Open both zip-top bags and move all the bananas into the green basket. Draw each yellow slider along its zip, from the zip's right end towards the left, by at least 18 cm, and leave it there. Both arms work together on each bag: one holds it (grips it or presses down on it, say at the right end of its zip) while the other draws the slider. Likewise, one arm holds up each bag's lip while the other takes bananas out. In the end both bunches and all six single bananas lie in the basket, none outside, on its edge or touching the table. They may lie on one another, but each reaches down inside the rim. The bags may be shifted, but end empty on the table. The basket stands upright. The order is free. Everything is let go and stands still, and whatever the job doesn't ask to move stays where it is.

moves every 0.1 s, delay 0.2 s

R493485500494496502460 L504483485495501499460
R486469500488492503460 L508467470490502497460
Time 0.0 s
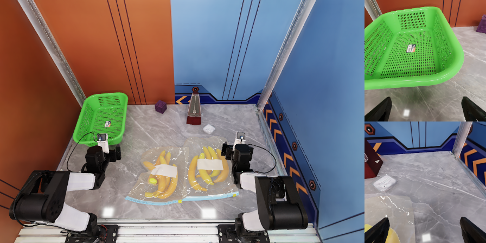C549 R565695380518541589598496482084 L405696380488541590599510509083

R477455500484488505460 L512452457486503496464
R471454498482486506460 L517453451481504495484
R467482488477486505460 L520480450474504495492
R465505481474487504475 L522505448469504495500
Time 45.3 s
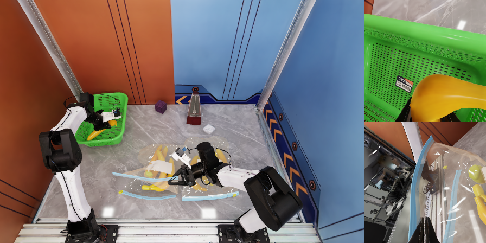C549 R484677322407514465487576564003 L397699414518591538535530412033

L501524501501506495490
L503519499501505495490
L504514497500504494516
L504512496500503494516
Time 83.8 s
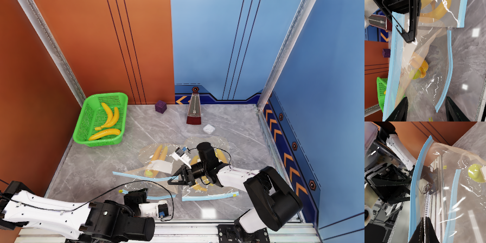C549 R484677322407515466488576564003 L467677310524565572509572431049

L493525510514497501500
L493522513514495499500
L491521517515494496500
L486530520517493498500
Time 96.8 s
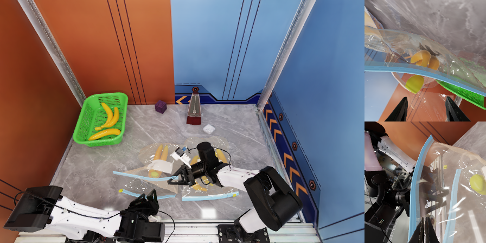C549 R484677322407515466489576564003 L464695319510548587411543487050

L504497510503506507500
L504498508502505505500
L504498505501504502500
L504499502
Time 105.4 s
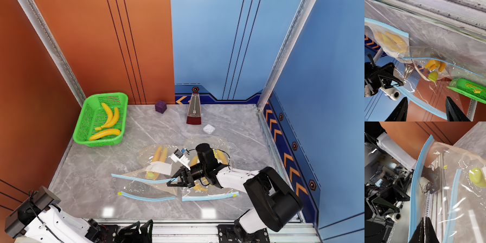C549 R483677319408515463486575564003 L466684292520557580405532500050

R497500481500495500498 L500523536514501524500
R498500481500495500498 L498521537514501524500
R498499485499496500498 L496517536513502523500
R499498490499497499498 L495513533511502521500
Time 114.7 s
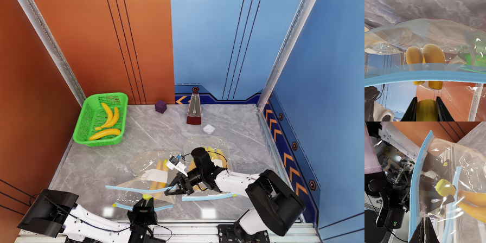C549 R482677311412514455480575563003 L465691314510534593401516505024

L459521500497498532500
L459521500497498532500
L460520500497498530500
L463516501496497526500
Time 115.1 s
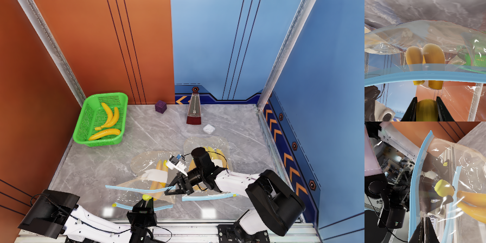C549 R482677311412514455481576562003 L464692313510534594401512506024

L470510501496497521500
L477505501497497516500
L482503501498498513500
L486501501499499510500
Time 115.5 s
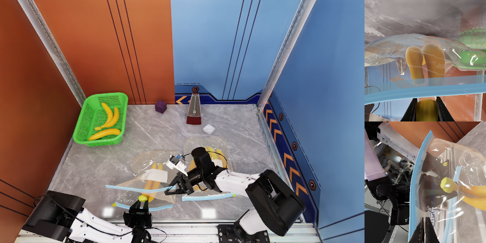C549 R482677312412514455481576562003 L457696313503537593400498504024

L490500501499499508500
L493500500499499506500
L496500500500500503500
hold
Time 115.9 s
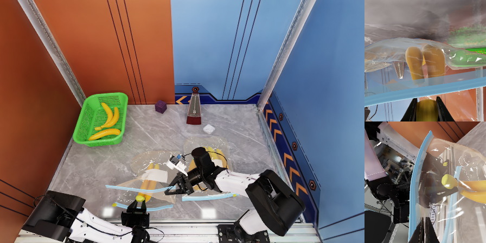C549 R482677312412514455481576562003 L455696313500538593400491503024

hold
hold
hold
hold
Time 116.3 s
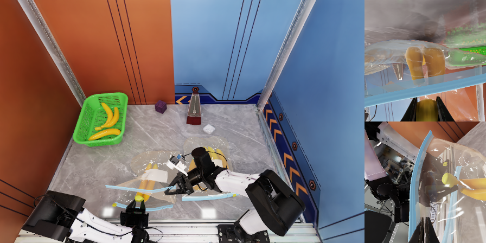C549 R482677312412514455481576562003 L454696313499538592401489503024

R500500500500500500490 L503494491497501495490
L505489482493502490490
L507483472489503484490
L509479468485502478490
L508477466483502477490
L506477468483501478490
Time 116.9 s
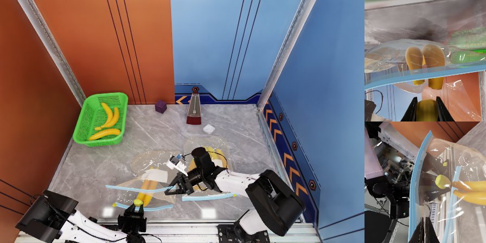C549 R482677312412514456481576562003 L455693306509545589401499510024

L504478467482500479490
L504479467481500479490
L502479465480499480490
L501478465479499480490
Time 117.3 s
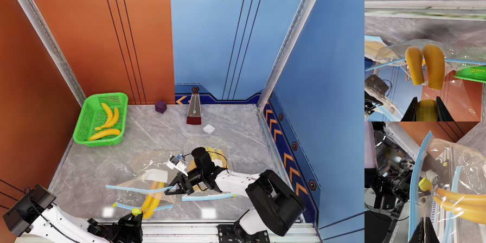C549 R482677312412514456481576562003 L457687295522556580403519514024

L502477467479498482490
L501478471480497484490
L502480476482496486490
L502485484486496489490
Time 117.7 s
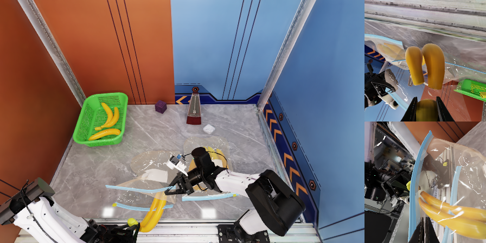C549 R482677312412514456481576562003 L457681283534566567408537511024

L503486488488496490490
L504485489489497490490
L506483488488498490490
L506483488488498490490
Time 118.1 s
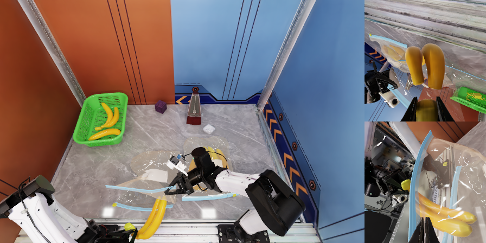C549 R482677312412514456481576562003 L456679281535569563409540507024

L506483489489498490490
L506484489490498491490
L506484489490498491490
L506485490490498491490
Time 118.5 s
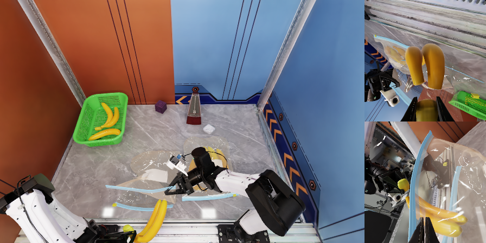C549 R482677312412514456481576562003 L457676278538572558410544504024

L506487491491499491490
L506489493493499492490
L506490494493498493490
L507491494494498493490
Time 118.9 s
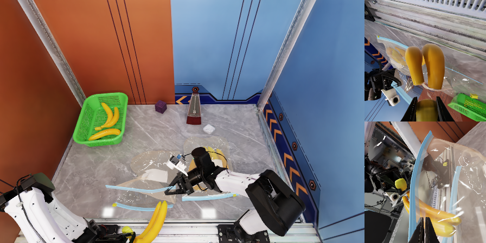C549 R482677312412514456481576562003 L457675277539573556411546503024

L507491494494498493490
L507491495494498493490
L506492495495499493490
L505495497496499495490
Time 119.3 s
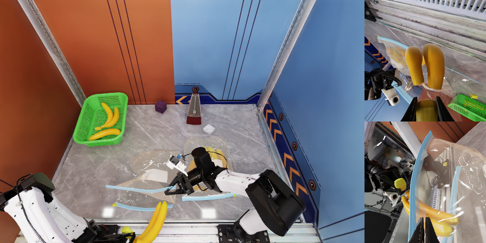C549 R482677312412514456481576562003 L457673277541573555412548501024

L504497497497499497490
L503499498
L502500499
hold
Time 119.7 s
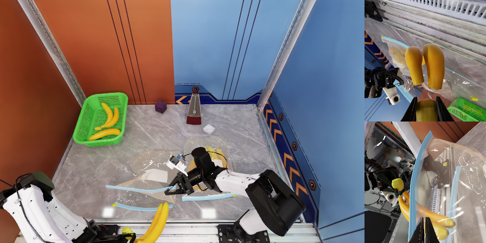C549 R482677312412514456481576562003 L458672276543573553414551499024

hold
hold
hold
L505487498495503500490
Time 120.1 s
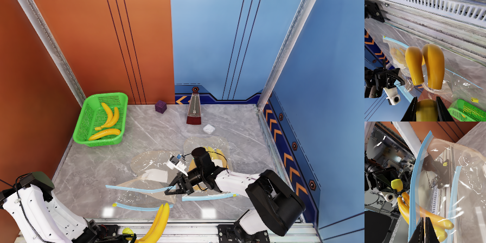C549 R482677312412514456481576562003 L458672275543573553414551499024

L511473495489506500490
L513468494487507500490
L513464496487509499490
L511466497488511500490
L512463498488512499490
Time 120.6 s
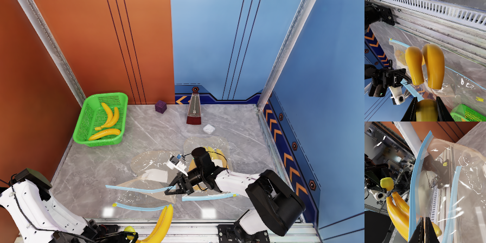C549 R482677312412514456481576562003 L462662275547577542416554495024

L509473496491510499490
L509473498492510496490
L510471501493509495490
L514462505492508492490
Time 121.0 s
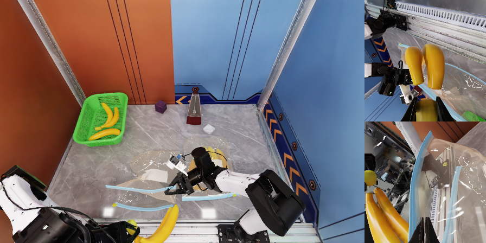C549 R482677312412514456481576562003 L465651276552580531417556495024

L512467501493508492490
L513469504494507491490
L514470508496506490490
L518463514495504488490
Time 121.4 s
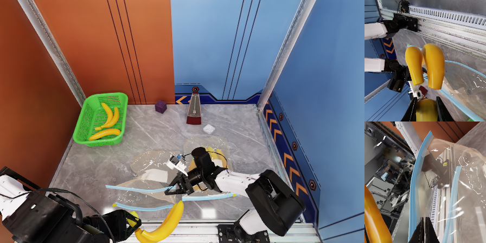C549 R482677312412514456481576562003 L467642279558578526421561494024

L516468507496504489490
L517470511497503489490
L519473516498500489490
L522471525499497488490
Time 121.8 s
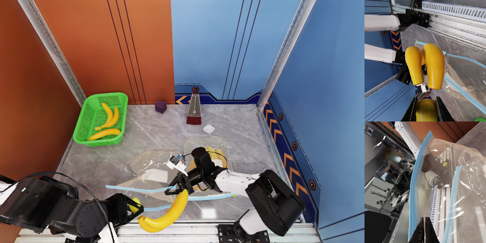C549 R482677312412514456481576562003 L470633287564573525427568490024

L521475516499499489490
L522478518499499490490
L523481524500497491490
L524479533500494490490
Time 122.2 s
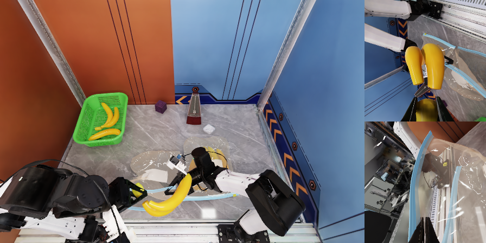C549 R482677312412514456481576562003 L473628295566569530432572485024

L522482523500497491490
L520483524501498491490
L519483528501497491490
L519483538502495491490
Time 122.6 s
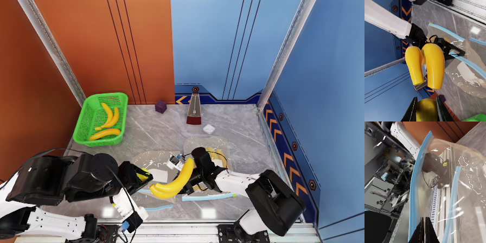C549 R482677312412514456481576562003 L476625307564566538437574478024

L518484528502497491490
R498503498505500499498 L517486528502498492490
R496505495510500498498 L515487531503498492490
R495507493514500497498 L513487541503495492490
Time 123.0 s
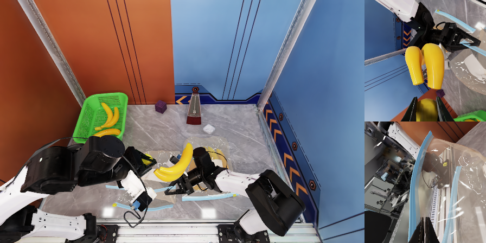C549 R482678312412515456482576563003 L478624318562565545441576473024

R495506495513500498498 L514488530503498492490
R495508494516499498498 L513489530503499493490
R494510492518499498498 L510489533504498493490
R493512491521499498498 L508491543504496493490
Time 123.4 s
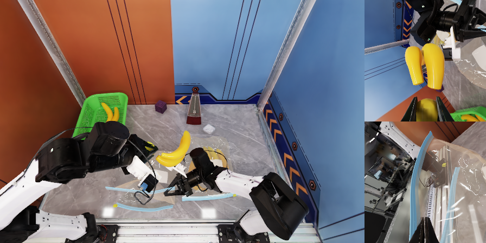C549 R481679311412522459485571569002 L478624329558563551444577468024

R494510493518499498498 L509491533504498494490
R493511493518498498498 L508492532504499494490
R492512493519498498498 L506493534504499494490
R490514492521498497498 L502494542504497494490
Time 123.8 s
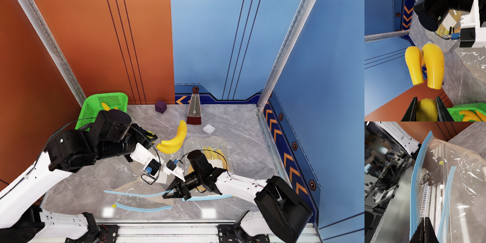C549 R479681309412529462487561578002 L476625341554562556448577464024

R492512494517498498499 L505495533504499495490
R491513494517497498499 L504497532504499496490
R489513494518497497499 L501498534504499496490
R487515493521497497499 L495500541504497496490
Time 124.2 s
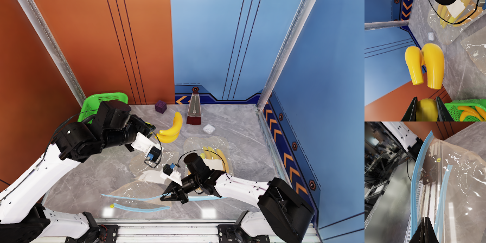C549 R477683307413535467488551585002 L473627351550562561451578461024

R490514494517497497499 L499500533504499496490
R486514496517496497499 L499502532503500496490
R482514496518495497499 L496505533503500497490
R477516496520494497499 L491509540503498498490
